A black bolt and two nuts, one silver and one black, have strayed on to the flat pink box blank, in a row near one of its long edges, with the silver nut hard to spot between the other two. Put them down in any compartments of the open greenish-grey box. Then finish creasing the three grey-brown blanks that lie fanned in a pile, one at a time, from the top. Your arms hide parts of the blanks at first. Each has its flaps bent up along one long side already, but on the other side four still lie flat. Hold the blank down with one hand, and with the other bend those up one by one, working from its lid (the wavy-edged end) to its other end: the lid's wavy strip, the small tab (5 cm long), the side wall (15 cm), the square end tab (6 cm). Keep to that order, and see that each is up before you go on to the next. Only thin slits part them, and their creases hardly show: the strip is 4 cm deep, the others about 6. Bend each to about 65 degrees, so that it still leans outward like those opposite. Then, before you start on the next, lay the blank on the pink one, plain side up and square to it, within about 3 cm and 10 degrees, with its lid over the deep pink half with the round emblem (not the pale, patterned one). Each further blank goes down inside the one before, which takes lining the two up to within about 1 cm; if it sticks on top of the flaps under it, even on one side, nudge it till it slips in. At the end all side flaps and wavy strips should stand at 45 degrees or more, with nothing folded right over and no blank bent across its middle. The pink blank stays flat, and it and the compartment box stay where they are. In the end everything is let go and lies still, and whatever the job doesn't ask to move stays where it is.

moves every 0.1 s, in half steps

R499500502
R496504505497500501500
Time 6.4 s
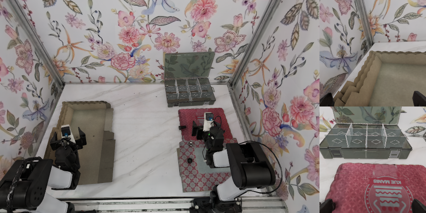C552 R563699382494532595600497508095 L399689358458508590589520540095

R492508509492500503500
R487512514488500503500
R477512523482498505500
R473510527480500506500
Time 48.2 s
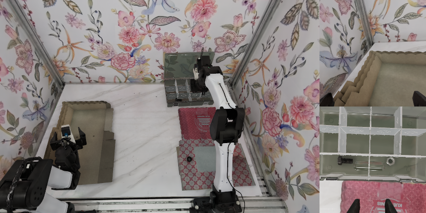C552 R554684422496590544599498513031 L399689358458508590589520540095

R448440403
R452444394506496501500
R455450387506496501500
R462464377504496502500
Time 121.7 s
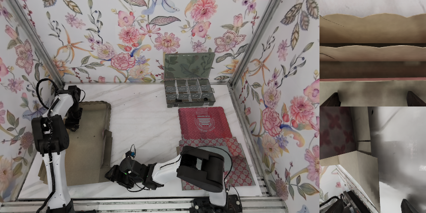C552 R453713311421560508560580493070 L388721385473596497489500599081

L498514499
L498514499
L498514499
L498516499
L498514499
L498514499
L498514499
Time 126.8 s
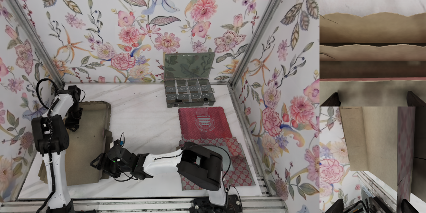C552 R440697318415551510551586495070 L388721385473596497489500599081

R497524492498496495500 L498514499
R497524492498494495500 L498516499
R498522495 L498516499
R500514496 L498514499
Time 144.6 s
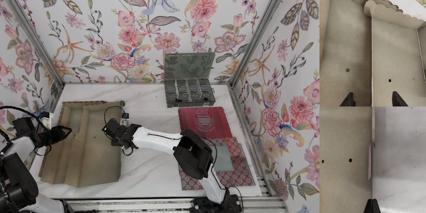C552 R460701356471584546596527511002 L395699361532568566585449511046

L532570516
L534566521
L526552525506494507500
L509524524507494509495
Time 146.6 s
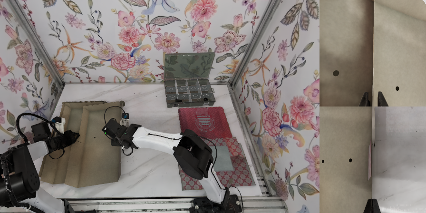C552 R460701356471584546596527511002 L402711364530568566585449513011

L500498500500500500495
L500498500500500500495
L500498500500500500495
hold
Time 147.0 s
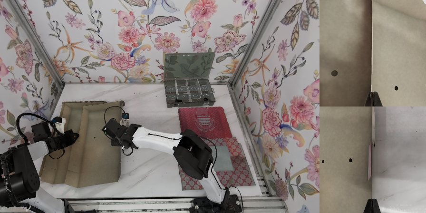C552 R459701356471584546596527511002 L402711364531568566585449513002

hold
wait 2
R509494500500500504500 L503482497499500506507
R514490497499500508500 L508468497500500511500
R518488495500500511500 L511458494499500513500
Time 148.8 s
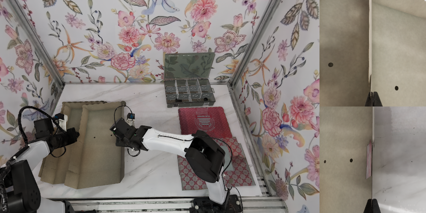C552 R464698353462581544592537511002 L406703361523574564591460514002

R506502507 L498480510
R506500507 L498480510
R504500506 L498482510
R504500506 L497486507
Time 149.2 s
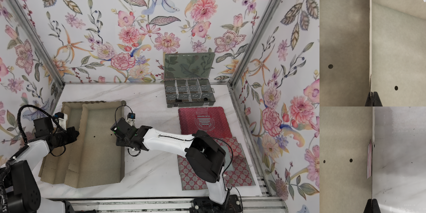C552 R464697354461581545592538511002 L406701362523573564591460514002

R503502503 L498490506
R504504502 L498494504
R504504500
R504504500
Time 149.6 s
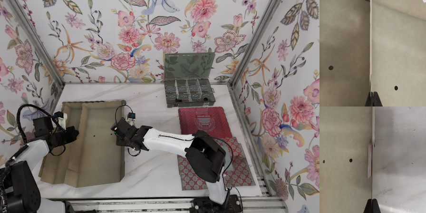C552 R464697354461580545592539511002 L406701362523573564591460513002

R504502500
R504502500
R504502500
R504502500
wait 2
R512498498500498500500 L504498506502490501500
R520494500501494503500 L507496509502480501500
R546492498501490503500 L531494509502474501500
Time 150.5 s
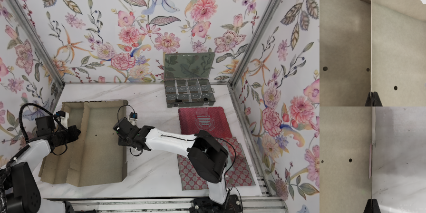C552 R467697355461580545592538510002 L410699363523573565591460513002

R561490494501488503500 L543498508500470500500
R544492489501488503500 L527506503500472500500
R545496487499486502500 L524508504500472500500
R546500485497486501500 L528510501499472502500
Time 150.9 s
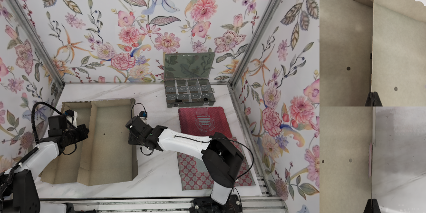C552 R478695355460579546591539512002 L420698363522572565590459516002

R555508483496486500500 L534510502499474502500
R563506480494486499500 L540504504503474503500
R563504480496484500500 L541504505503476503500
R560506478494484498500 L537504505502476505500
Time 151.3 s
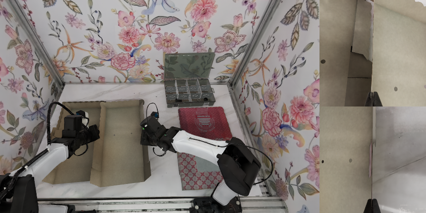C552 R492695355461580545592539512002 L434698362522573565590459516002

R561508476494482498500 L541504507504476506500
R563510475493480497500 L543504508504476506500
R562512472493480497500 L539502510505478504500
R562512472493478497500 L542502514505478504500
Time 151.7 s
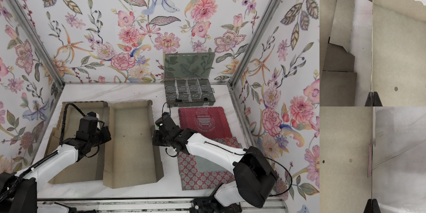C552 R504694354459580545591539513002 L446697361521573565590459517002

R563512471493476497500 L546502520505480504500
R566516470492476494500 L550504521504482506500
R564516469491476496500 L552506520502484505500
R562518468491474496500 L553508519501486507500
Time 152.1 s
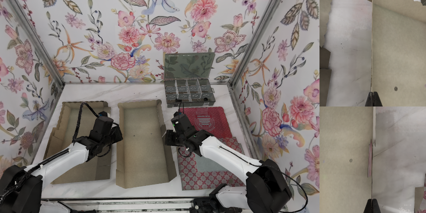C552 R518693354460579545591539513002 L460696361522572565590458516002

R562518468490474498500 L556510518501486507500
R560518467490474498500 L556514516500488509500
R557516468489474500500 L557518514498490510500
R538516468489472500500 L540520513498490510500
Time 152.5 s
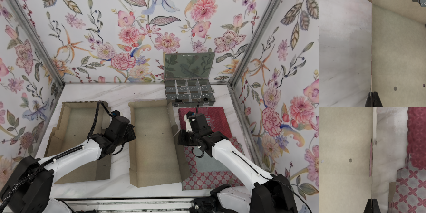C552 R530693355460580546591538512002 L472695362523572565589458515002

R537516470490472502500 L543520512497492512500
R542514474492472503500 L545524511497492512500
R530514472492472503500 L536524511497492512500
R533512473494472504500 L541528511497492512500
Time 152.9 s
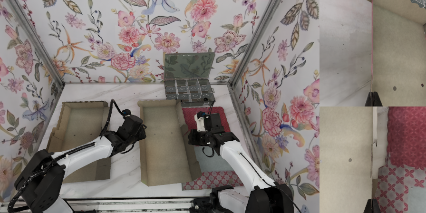C552 R543693355461580545592538511002 L485694363524572565589457513002

R537510479496472505500 L544530508496494514500
R521510476496472505500 L531530509496494514500
R526508481496472505500 L533532510497494516500
R532504486498472506500 L538534508495494517500
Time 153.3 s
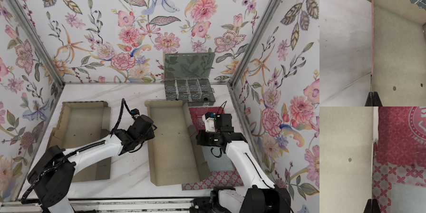C552 R553694355461580545592538511002 L495694364525572564590458513002

R549502488499474506500 L555534513495494517500
R555500493500474504500 L560536513497494518500
R522496494501472507500 L526538509497492518500
R520492498501470507500 L523540508497490518500
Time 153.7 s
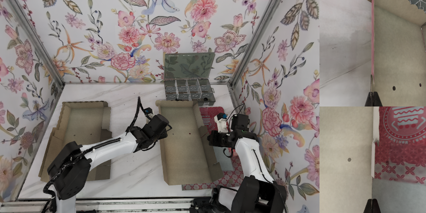C552 R566695355462581545592538509002 L508694365525573564590459512002

R530492502503472508500 L528540510497490518500
R527490503504474506500 L528538512497492518500
R534496502504476506500 L533544510497494518500
R539498501504476506500 L532548507496492520500
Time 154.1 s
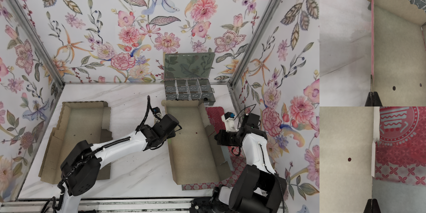C552 R575695357462581545592537510002 L518694366525573563590459512002

R532496503506476507500 L526548509497492518500
R539502501507478505500 L533554505498494519500
R543504501507480505500 L534558502498492521500
R541506505507480505500 L533556504498492519500
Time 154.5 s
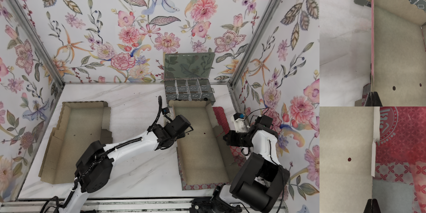C552 R586696357463581546593537510002 L529695366525573564590459512002

R542508503504484506500 L534558502498494519500
R533508504503486508500 L524558500498494519500
R531508505503488508500 L522556501499496517500
R515504505503488508500 L506556501499496517500
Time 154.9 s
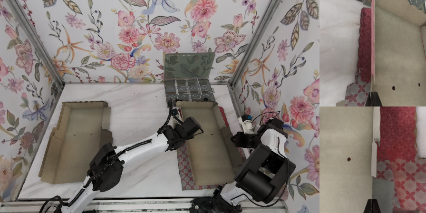C552 R595698356464582545593536509002 L538696365526572564590458511002

R508502506502490510500 L502554501499496517500
R505500509504492511500 L500552504499496517500
R507502509504492511500 L502550505500496515500
R503502508502494510500 L501554503500496515500
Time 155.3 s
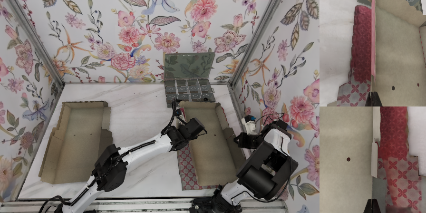C552 R599699356464582545593536508002 L542696365526572564590458510002

R500502509502494512500 L497554503500496515500
R500498511502496512500 L498550504501496513500
R499500513502498512500 L499548506500498511500
R495500511502498512500 L498546506500498511500
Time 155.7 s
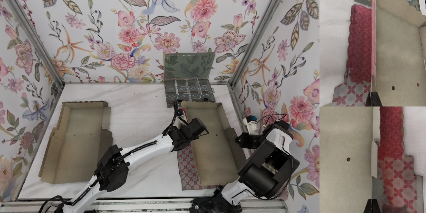C552 R601699356465582546593536507002 L544697366527571565590457509002

R493500510501498513500 L493546506499496513500
R492500509501498513500 L494546504500498511500
R491500511501496513500 L491548505499496513500
R489500510501496513500 L489550504499496513500
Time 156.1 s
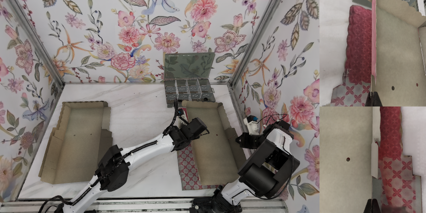C552 R601699356465582545593536507002 L544696366527571565590457509002

R489498510501496513500 L490550502499496513500
R488498508502496512500 L488550502499496513500
R487494505503498508500 L488546502500496511500
R488494503504498506500 L490532502499498508500
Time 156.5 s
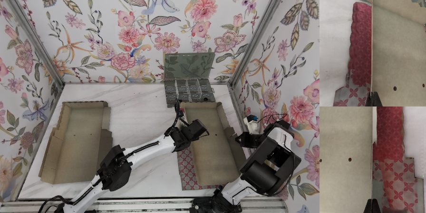C552 R601699357462581545592539507002 L544701367524572565591461510002

R490496502 L493516501
R494498499 L494510499
R496498498 L496506498
R496500498 L499506497
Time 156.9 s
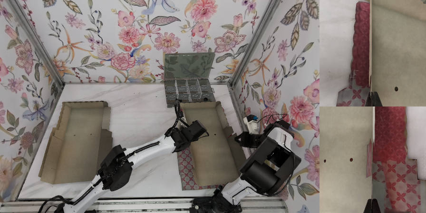C552 R600699357460579546591541508002 L543702367523573565592462510002

L500502500
L501500498
hold
R501514498 L501512498
R501526498 L501522498
R501536498 L501530498
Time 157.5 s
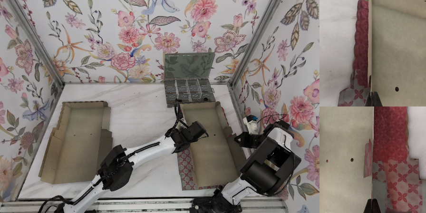C552 R599700357459579546590542508002 L542705366522573565592463510002

R502542501 L502526501
R505540504 L506518502
R507528505 L509508504
R509526504 L509506504
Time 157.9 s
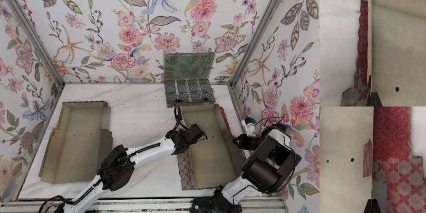C552 R599704357459579545590543508002 L542708366521574564593464511002

R509526504 L509508504
R507532503 L508512501
R506534502 L508514501
R506528502 L508512501
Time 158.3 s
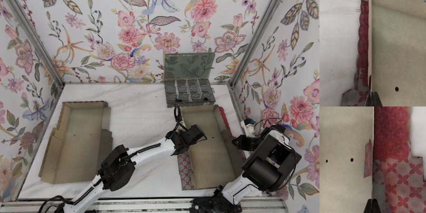C552 R599706357459579545590543508002 L542710366521573564593464511002

R506520502 L507508503
R506516502 L507502503
R506514502 L507500503
R504514502 L508500501
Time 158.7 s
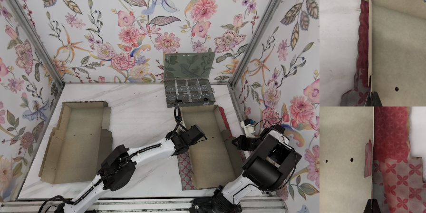C552 R599707357459579546590542508002 L542711366521573565593464511002

R504514502 L508500501
R504512500 L506500501
R504508500 L506498501
R504506500 L506496501
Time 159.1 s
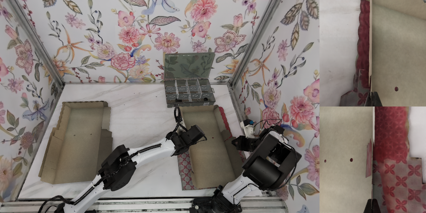C552 R599708357460579546591542508002 L542711366522573565592463510002

R503504499 L505498498
L505498498
L503500497
hold
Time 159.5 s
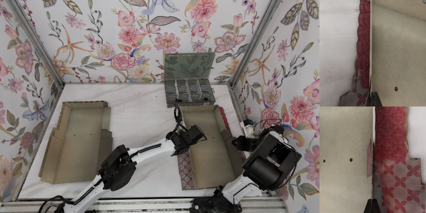C552 R600708357460579546591541509002 L542711367522572565592462510002

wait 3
R499500497497500501510 L501500498500500500514
R499500497497500501510 L501500498500500500511
R499500497497500501508 L498500499499500502506
L494502499
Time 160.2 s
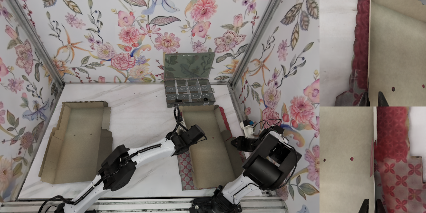C552 R599709357459579545590542508011 L543710367524572565591460511013

L494504499
R504498502 L494504498
R504498502 L494502498
R503498503 L494502499
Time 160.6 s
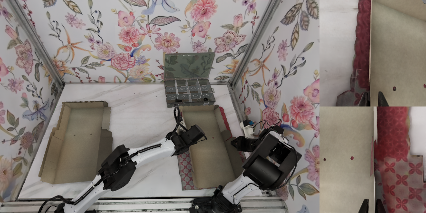C552 R599709357459579545590542508011 L543711366523573565591461511013

R509482504 L490484498
R514466502 L486468496
R519448502 L483446493
R520436500 L483422488
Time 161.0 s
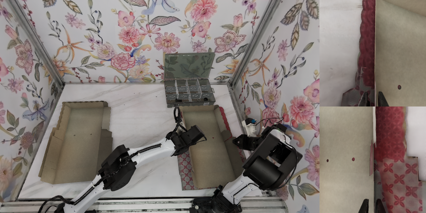C552 R601705357459580545590542507011 L541712365521575563593464512013

R513424495 L480394485
R508414492 L480368480507500494500
R503432493 L486380487508500492500
R499454493 L491408492508500492500
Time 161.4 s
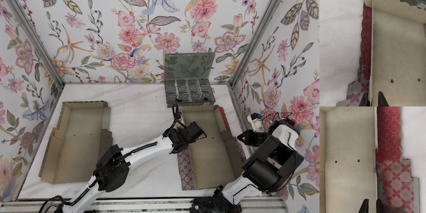C552 R603696358459580545590542507011 L539701364521574564592464512013

R495476491 L493442495504500495500
R498484495 L494460498
R501484498506498496500 L496460498
R504482500507498494500 L498458499506500496500
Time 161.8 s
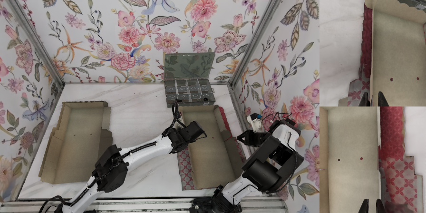C552 R602695356458580544590543506011 L538700363520575563593465512013

R504484500507498494500 L499456502507500494500
R504488502506500496500 L501460503507500494500
R501492503 L499470502504500495500
R501498503 L499490502
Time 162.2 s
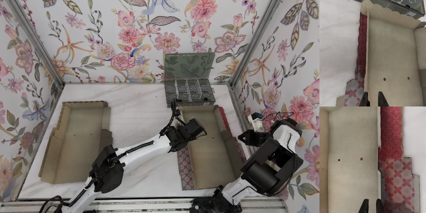C552 R603693356460580545591541508011 L539694363523573565591461511013

L499506502
L499512502
L499512502
L500512500
L500512500
L500512500
L500512500
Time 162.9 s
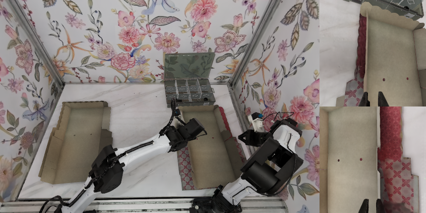C552 R603693356460580546591541508011 L539693363523572565592461511013

L500512500
L500512500
L500510500
L500510500
R477490503497500503540 L481504503497496503540
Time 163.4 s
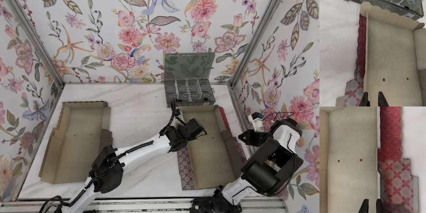C552 R603693357460579546591541508020 L539693363523572565592461511022

R456480505496500505540 L463498506497490503540
R433472508493500506540 L442490508494484504540
R415468511492500509520 L426472509493480501528
R407472508488502512510 L414446517494476498519
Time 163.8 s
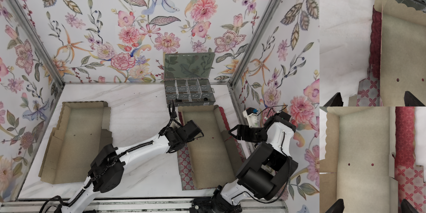C552 R594687360459579546591541511069 L532698363516576563593467516077

R435488500486506511500 L433436514498478495505
R435494500484508511500 L434440513498478495500
R428496501484508511500 L430454507495478496500
R417494505484506511500 L420466504492478499500
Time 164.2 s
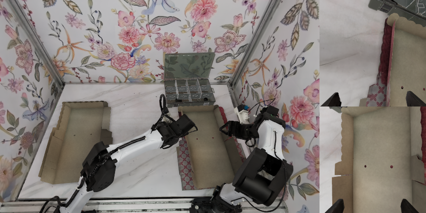C552 R582684361455578543588546509069 L523693365511577563591466525079

R412496507485506509500 L409466509492474499500
R419502511486510507500 L408464510492474499500
R420508513486510507500 L409464509492474499500
R449510513488510502500 L431468503494480498500
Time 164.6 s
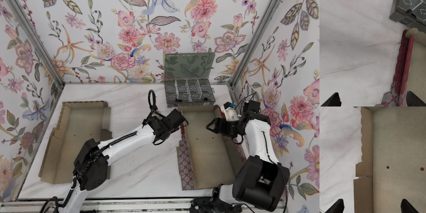C552 R567683361449578538585552508069 L511692368504579561588468536079

R452508516489512500500 L432472501494480498500
R446510520491512500500 L428478499492478499500
R433510519491510500500 L419478502492476499500
R425508522490510502500 L411476505492474499500
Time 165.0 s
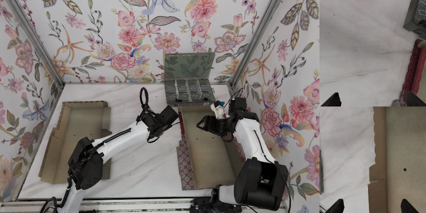C552 R555683363447578534584554506069 L502692369498581558584470545079

R428508525493512501500 L407476503492474499500
R425508528493512501500 L410476502492474499500
R452510525494512499500 L434478497492482499500
R451512527494512499500 L434480496492482499500
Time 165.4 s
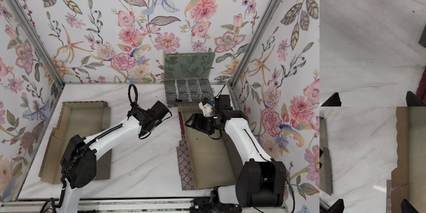C552 R543682364445577532582557504069 L491691372491583555579473554079

R445514531494512499500 L431482494492480499500
R430512535494510499500 L422482494490478498500
R421508537496510500500 L414480498490476498500
R422500545497512501500 L414480498490476498500
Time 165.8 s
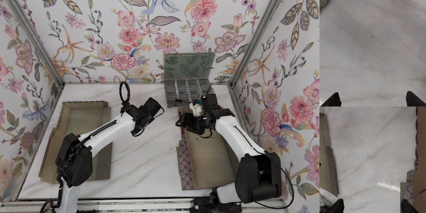C552 R531685365443578526581559500069 L480692373484584552574475563079

R420496548499514502500 L415482494488476497500
R443494545502512501500 L439482489490482498500
R442498544502512501500 L440484487490482498500
R435500544501512503500 L436484487488482497500
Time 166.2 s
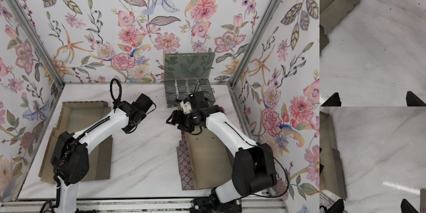C552 R520685367442577525579561497070 L470692375478585547568479570079

R419500546501512503500 L422484490488478497500
R437500540504510502500 L435484489491480496500
R438502543504510502500 L436482487491480496500
R433504543504510502500 L435484485489480495500
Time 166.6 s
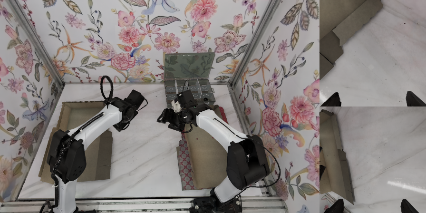C552 R511685369440577523578563495070 L461692377474586543562481576079

R421506546503510503500 L429484487489480495500
R410510542503508503500 L419484491488476497500
R410512542502510505500 L419482491488476497500
R408512545502510505500 L422482490489476495500
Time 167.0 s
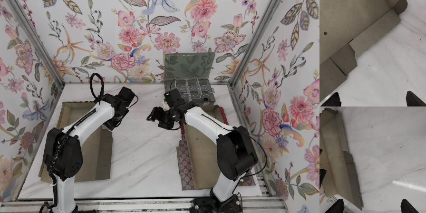C552 R496688372438576520576565492070 L448692377468588535553486584079

R434508541503510503500 L448480490492482494500
R432508540503510503500 L449482491492482494500
R428510541503510503500 L449482493491482496500
R414516541505510504500 L439486495489480495500
